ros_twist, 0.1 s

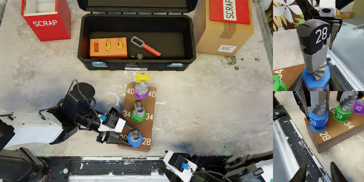R 26 -89 90, 48 69 -53, 82 -57 1, 38. L 92 11 107, -39 -90 -18, -92 39 1, 42. Camera 4 9 721, 35 -2 -94, -1 -100 2

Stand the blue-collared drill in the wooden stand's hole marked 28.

right_twist: {linear: {x: 0.000, y: 0.000, z: 0.000}, angular: {x: 0.00, y: 0.00, z: 0.00}}
right_gripper: {position: 0.038}
left_twist: {linear: {x: 0.000, y: 0.004, z: -0.048}, angular: {x: 0.07, y: 0.07, z: 0.01}}
left_gripper: {position: 0.025}
